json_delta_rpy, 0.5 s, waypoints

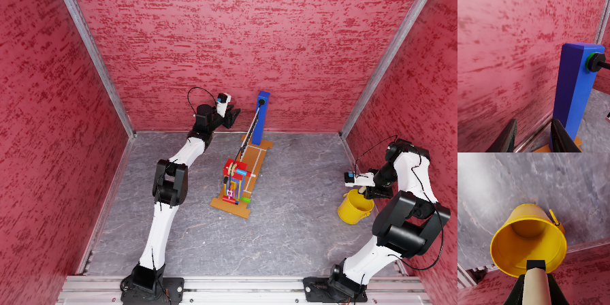R 286 -468 156, 3 -2 -100, 96 -26 4, 18. L 662 27 246, 70 -72 1, -72 -70 1, 35. Camera -127 61 893, 64 -1 -77, 0 -100 1

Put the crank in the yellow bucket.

{"right": {"position": {"x": -4.1, "y": 4.8, "z": -16.1}, "rotation": {"roll": 0.7, "pitch": 1.2, "yaw": 0.3}, "grip": 0.00}}
